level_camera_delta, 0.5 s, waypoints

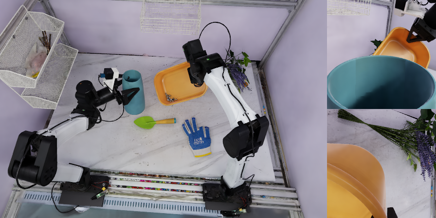R 179 657 544, 30 77 56, 91 -40 6, 5. L -123 652 488, 86 -2 50, 50 -9 -86, 79. Camera 915, 1 87 49, 100 -1 0

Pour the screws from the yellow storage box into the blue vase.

R464345540553450479496 L514500489485487508481
